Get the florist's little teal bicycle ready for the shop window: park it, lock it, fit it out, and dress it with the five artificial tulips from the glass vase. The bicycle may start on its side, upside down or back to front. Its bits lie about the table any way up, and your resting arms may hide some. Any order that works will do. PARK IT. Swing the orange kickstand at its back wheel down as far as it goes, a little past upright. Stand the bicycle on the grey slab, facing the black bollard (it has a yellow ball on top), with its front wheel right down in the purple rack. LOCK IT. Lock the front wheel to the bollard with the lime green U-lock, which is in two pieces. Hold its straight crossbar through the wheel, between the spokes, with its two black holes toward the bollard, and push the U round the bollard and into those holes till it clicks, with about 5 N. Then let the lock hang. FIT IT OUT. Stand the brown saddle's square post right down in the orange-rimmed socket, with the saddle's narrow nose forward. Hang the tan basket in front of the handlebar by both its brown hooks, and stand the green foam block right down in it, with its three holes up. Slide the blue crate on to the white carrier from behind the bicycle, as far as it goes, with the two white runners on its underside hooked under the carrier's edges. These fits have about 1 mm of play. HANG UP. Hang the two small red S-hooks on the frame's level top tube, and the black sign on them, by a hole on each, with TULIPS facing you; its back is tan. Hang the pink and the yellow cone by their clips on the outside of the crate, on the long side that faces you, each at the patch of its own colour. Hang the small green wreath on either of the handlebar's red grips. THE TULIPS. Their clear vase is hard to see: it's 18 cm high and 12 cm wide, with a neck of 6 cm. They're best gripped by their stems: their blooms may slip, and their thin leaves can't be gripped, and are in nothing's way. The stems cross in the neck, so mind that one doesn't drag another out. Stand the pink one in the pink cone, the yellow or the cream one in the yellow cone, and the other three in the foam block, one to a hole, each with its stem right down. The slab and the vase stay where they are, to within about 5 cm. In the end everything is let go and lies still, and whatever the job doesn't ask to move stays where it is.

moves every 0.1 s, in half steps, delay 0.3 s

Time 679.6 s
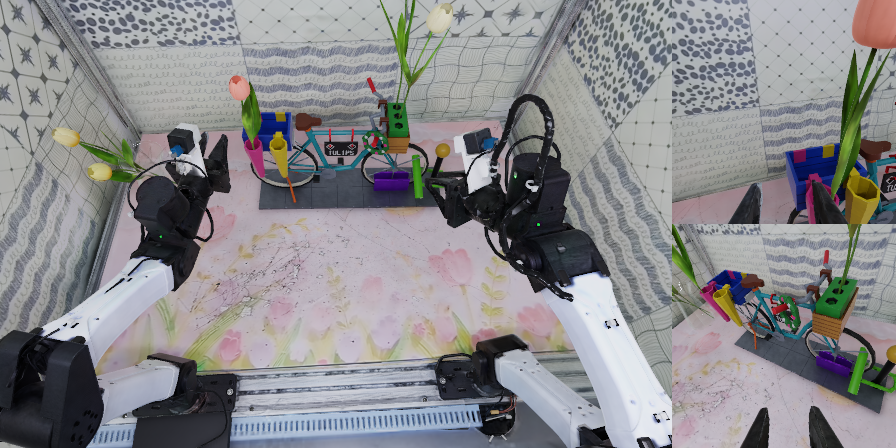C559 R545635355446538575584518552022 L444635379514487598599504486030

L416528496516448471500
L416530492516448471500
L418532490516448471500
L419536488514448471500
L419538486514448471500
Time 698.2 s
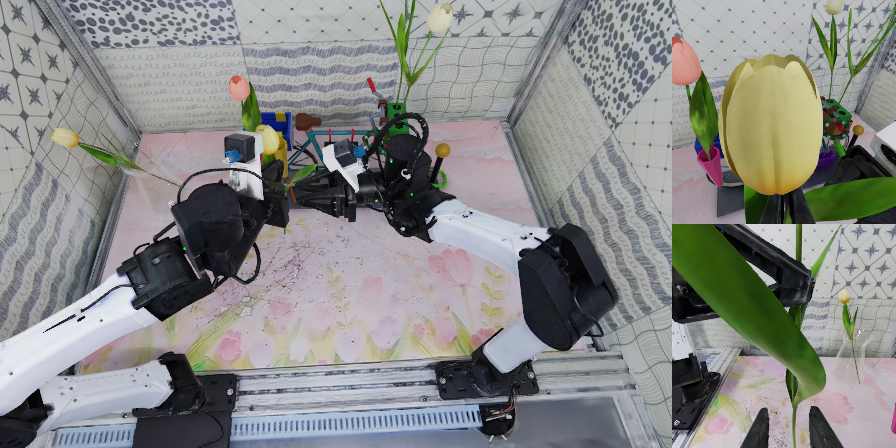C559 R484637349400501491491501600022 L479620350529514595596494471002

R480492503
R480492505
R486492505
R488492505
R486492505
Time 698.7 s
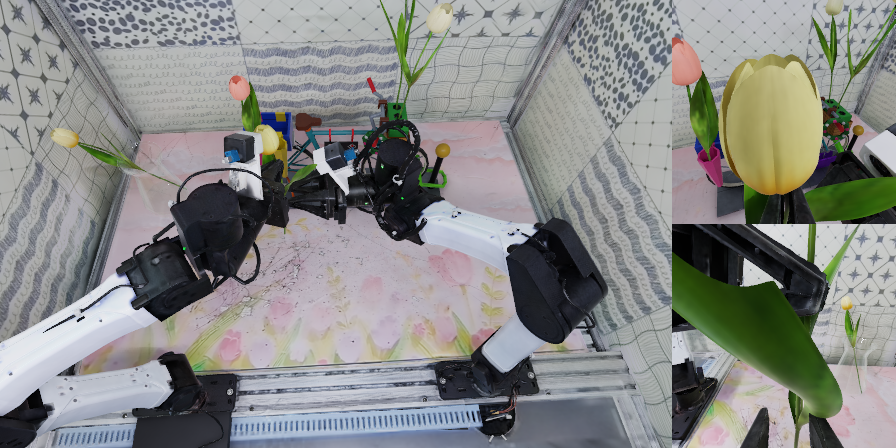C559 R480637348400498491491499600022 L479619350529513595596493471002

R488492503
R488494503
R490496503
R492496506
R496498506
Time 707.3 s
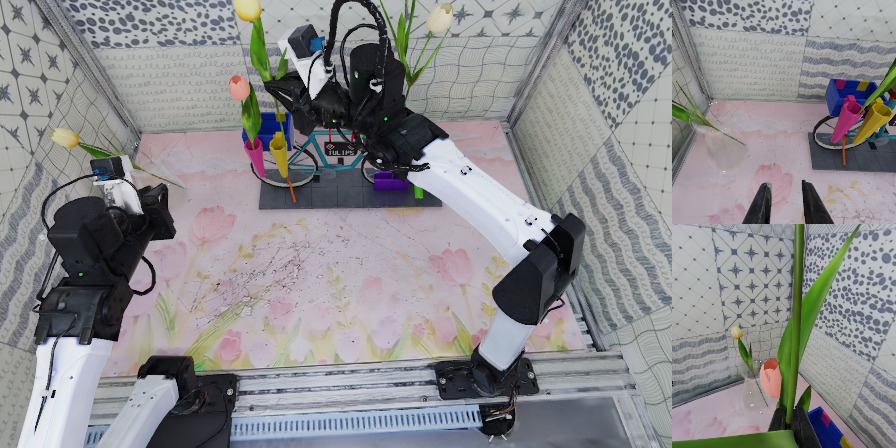C559 R474601379412504548548497588003 L423635348497530596600492506018

R491506526490514499498 L505504484502514498500
R488502529490514501498 L524496495504518500500
R484502529492516502498 L522492497504516500500
R482506529490516501498 L516490497504512502500
R487516525490512499498 L512488497504508502500
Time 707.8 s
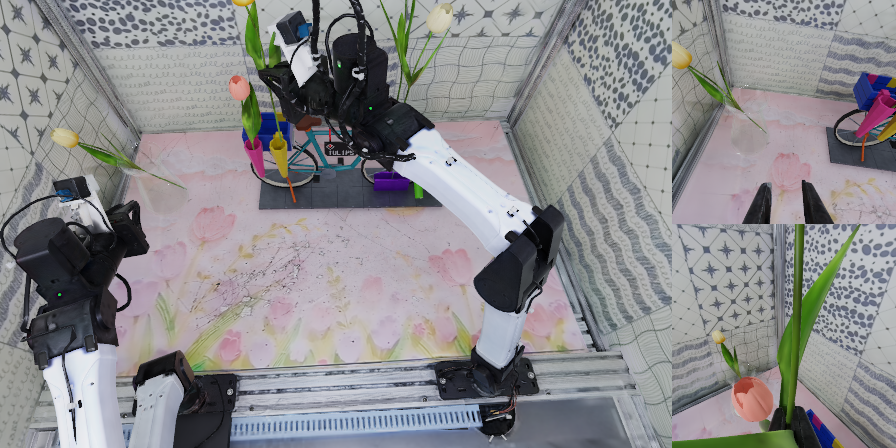C559 R471601385417507556556500583003 L413638342492531595599488512018

R491520524492510500498 L508488498504506502500
R497522518494508500498 L506488498504504502500
R499520512494506500498 L504488498504504502500
R499520510 L502490498
R499524510 L500490500
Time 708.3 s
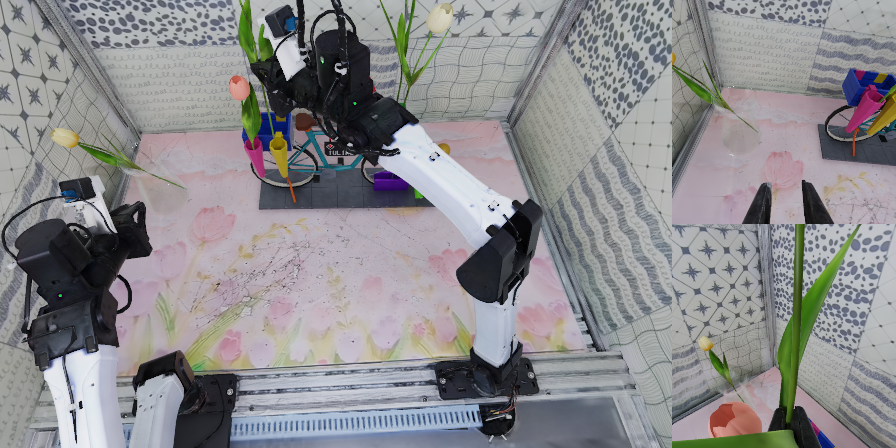C559 R468602390421508561561503579003 L415639342497531595599488507018

R497528510 L498492500
R499528510 L498494500
R500518508 L498494500
R502510508 L498494500
R502504506 L498494500
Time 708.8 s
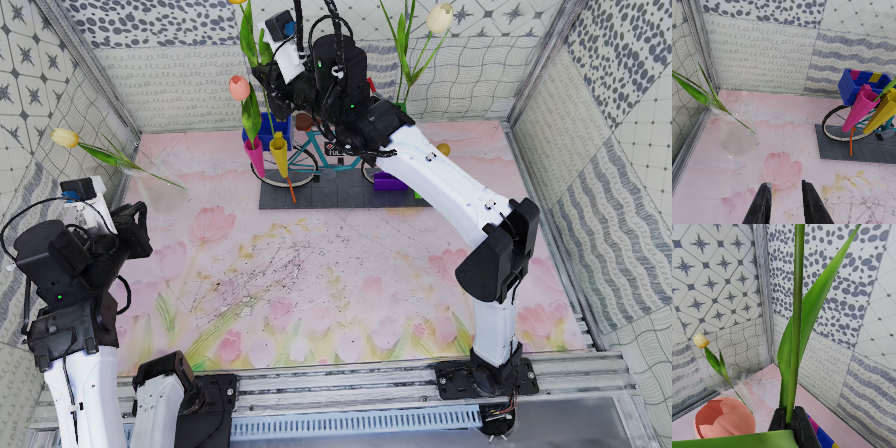C559 R468605391422510562562504578003 L416638342499531595599488505018

R502506506 L498494500
R502506506 L500494500
R504508506 L500496500
R504508506
R504504504
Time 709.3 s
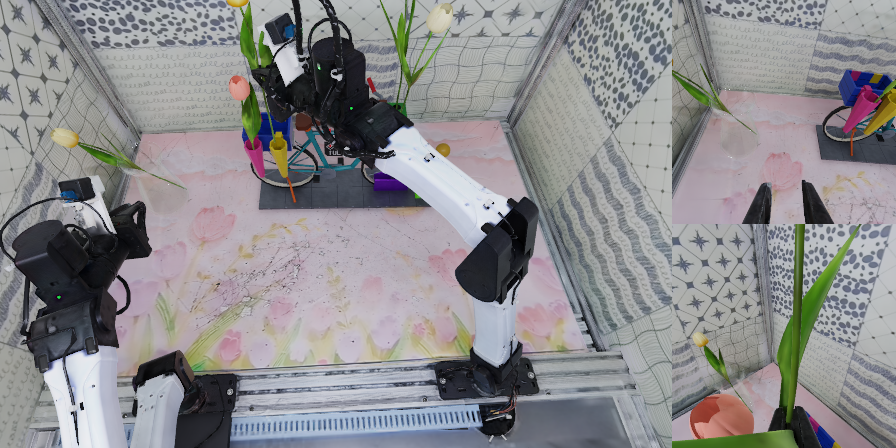C559 R467606391422509562562504578003 L415638342498530595599488505018

R504498504
R504496502
R502496500
hold
hold
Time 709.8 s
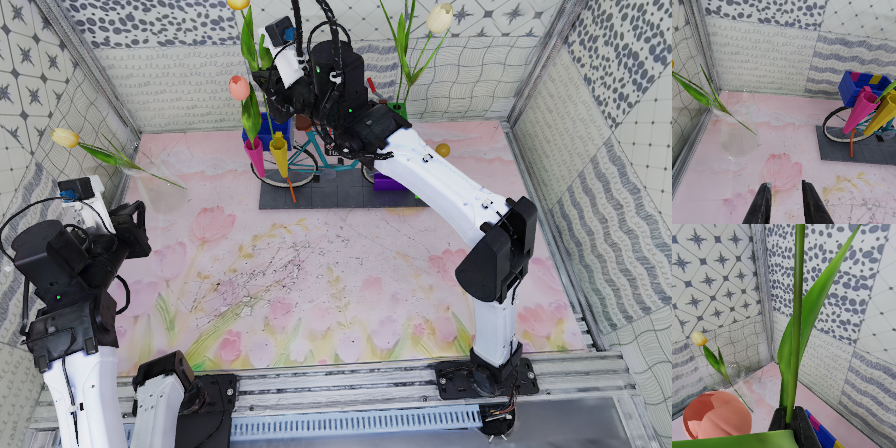C559 R467607391422510562563505578003 L415637342498530595599488505018

hold
R504502498510502501499
R506508496518504499499
R508508496518504499499
R512484493520504501499
R515454489522502507499
R515450485520500509499
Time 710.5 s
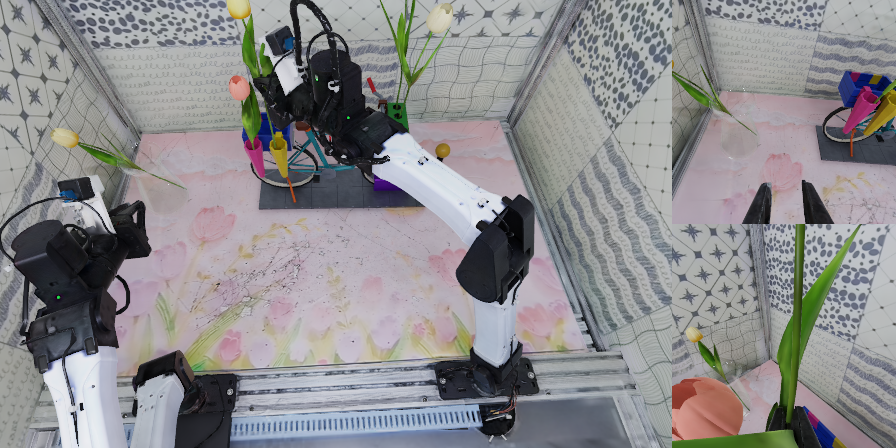C559 R467614393423511563564503577003 L415637342498530595599488505018

R515456485516500507499
R513464487514500507499
R513474489512500505499
R511480489510500505499
R511482489510500505499
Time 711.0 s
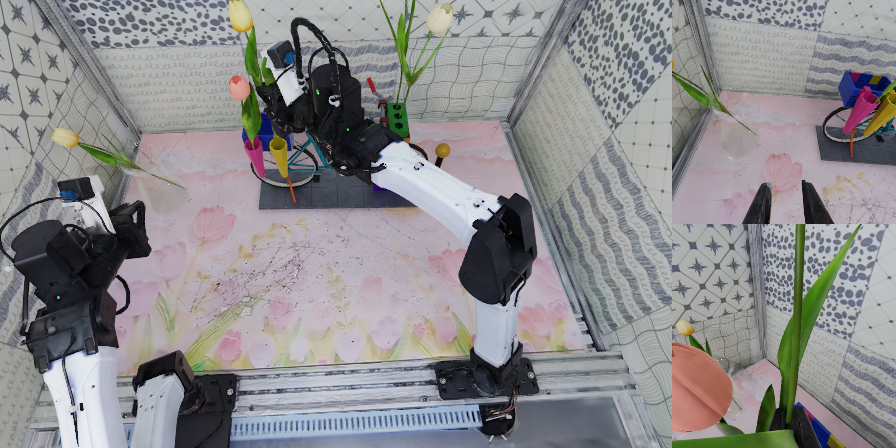C559 R467616393424508565565499576003 L415637342498530595599488505018

R513482489510500505499
R513482489512500505499
R513480489512500505499
R511470487512500507499
R513468489512500507499
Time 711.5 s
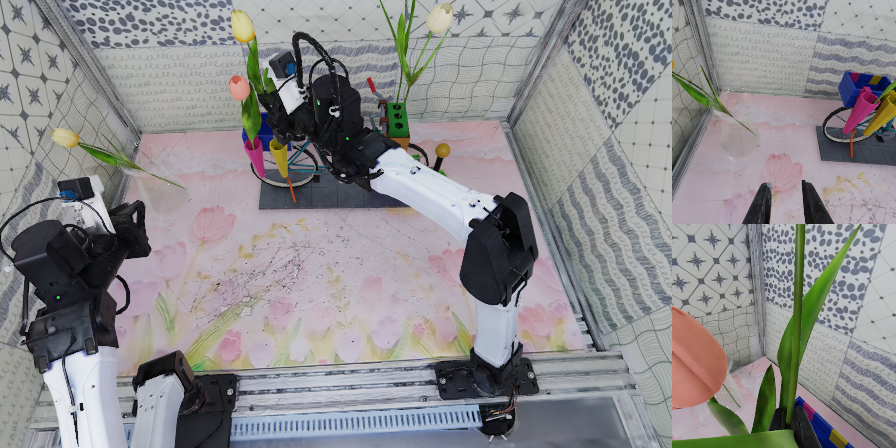C559 R467621393424508565565499576003 L415637342498530595599489505018

R513468489512500507499
R513470489510500505499
R511472489510500505499
R511474489510500505499
R511478489510500505499
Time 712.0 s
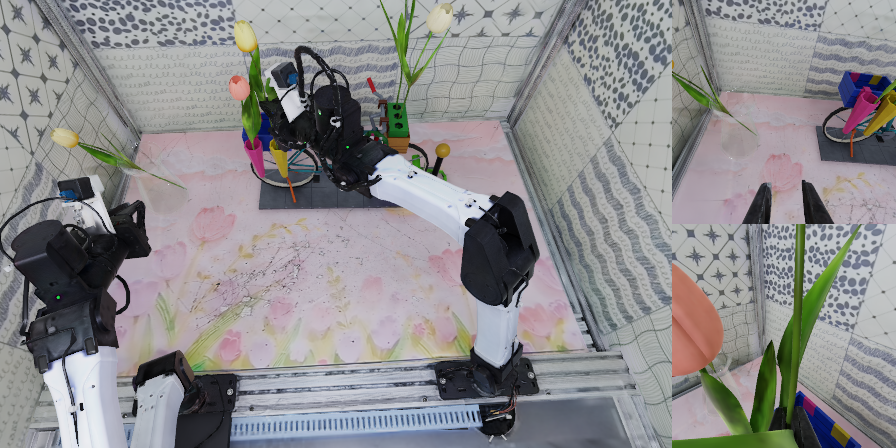C559 R467625393424506565565499576003 L415637342498530595599489505018

R511474489510500505499
R510466491510500505499
R510458491510500505499
R510458491510500505499
R511460489508500502499
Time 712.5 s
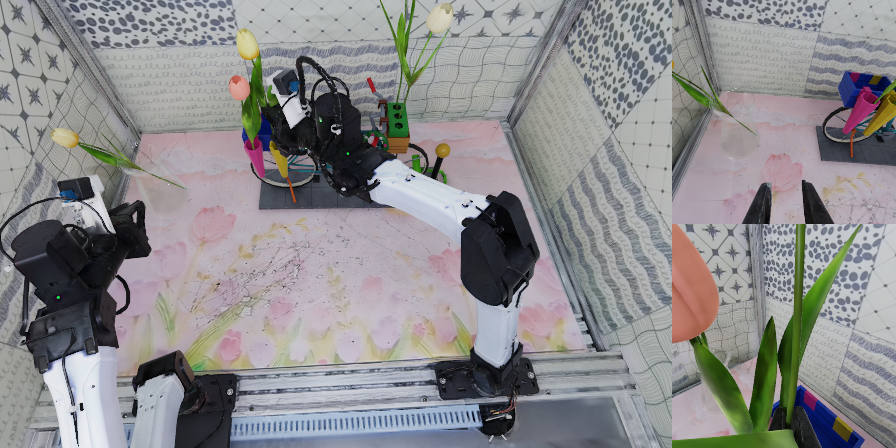C559 R467628393424506565565499576003 L415637342498530595599489505018

R511462489508500502499
R508466490506500502499
R506478494
R502494498
R498504502
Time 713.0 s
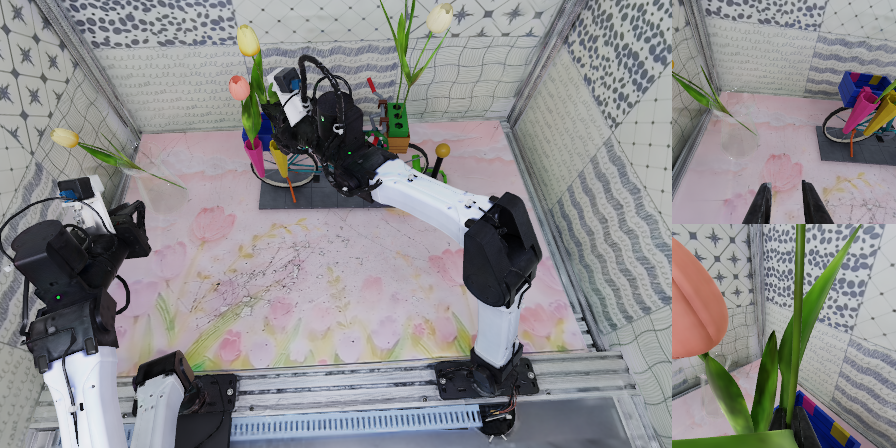C559 R468624392424503565565498576003 L415637342498530595599489505018

R498506502
R498506502
R498506502
R498506502
R498506502
R498506502
R498504502
R498504502
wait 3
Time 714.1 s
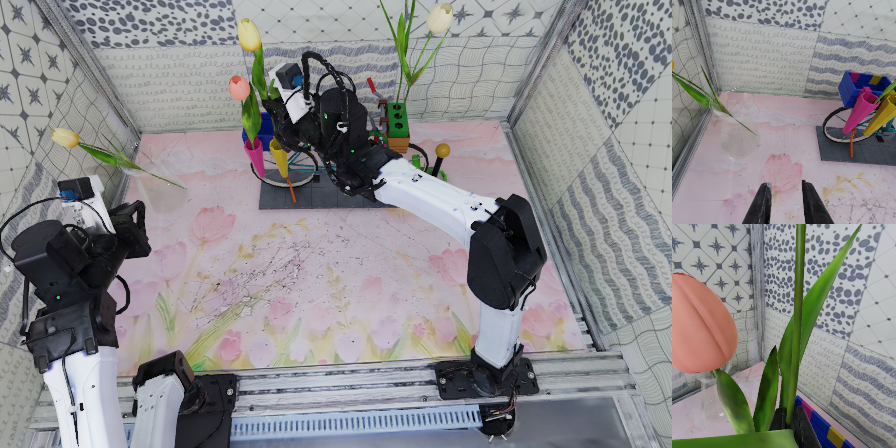C559 R469622391424502565565497576003 L415637342498530595599489505018

hold
hold
R500504502
R500506502
R498504502
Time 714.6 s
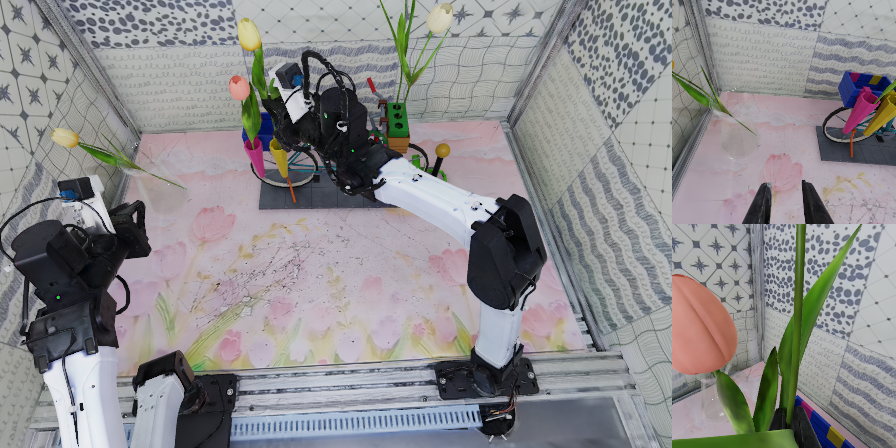C559 R469622391424502565565497576003 L415637342498530595599489505018

R498512500502498500499
R498520500
R498528500504500498499
R498536498
R498544500504498496499
R500542500
R498540500506500498499
R496540498506498498499
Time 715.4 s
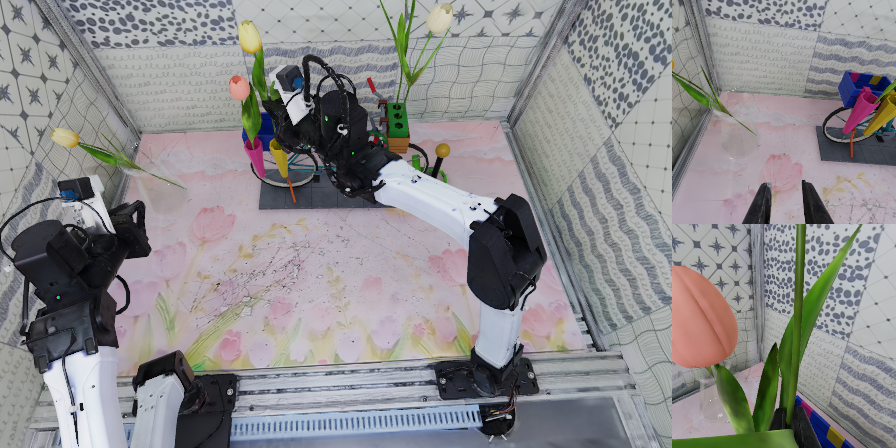C559 R469623391424501565565496576003 L415637342498530595599489505018

R498540500
R498540500
R498538498
R498538498
R498540500
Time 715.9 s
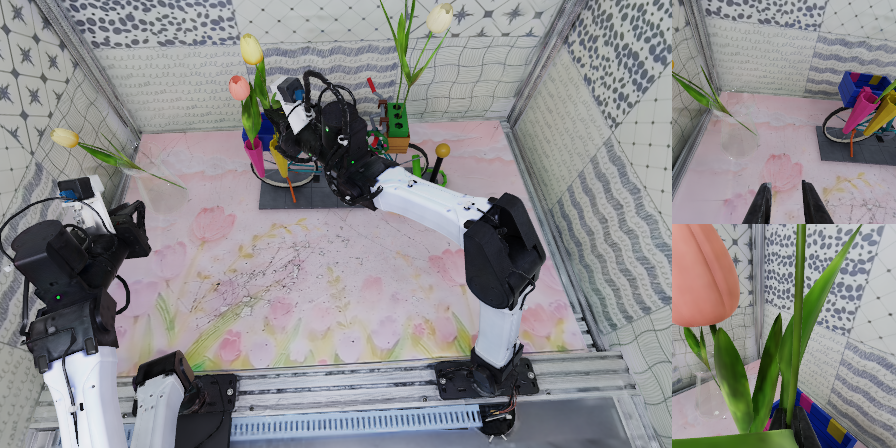C559 R469628391424500565565494576003 L415637342498530595599489505018

R498542500
R498544500
R498544498
R500534500
R500532498502500498499
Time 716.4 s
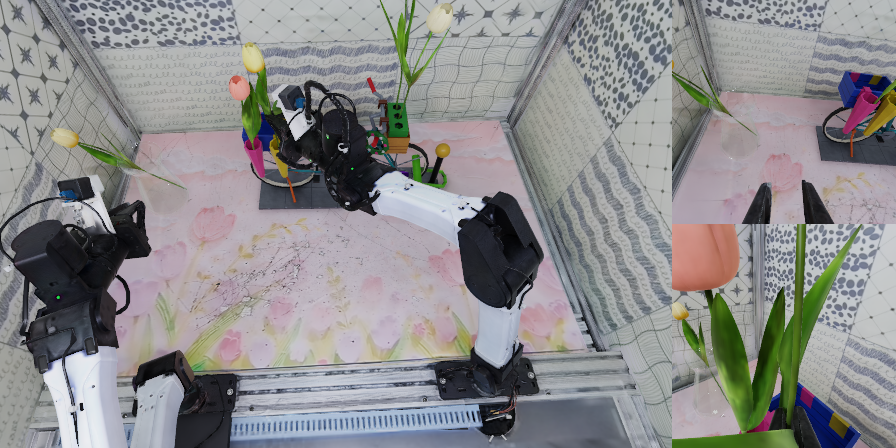C559 R469631391424499565565493576003 L415637342498530595599489505018

R500534498
R500534498
R500538500
R498538500
R500536498
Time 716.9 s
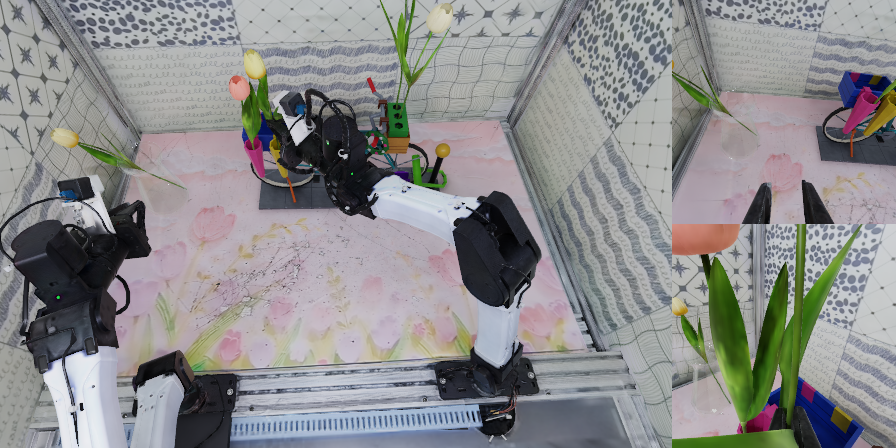C559 R469634391424499565565493576003 L415637342498530595599489505018

R500532498
R500530498
R500526498
R500524498
R500524498
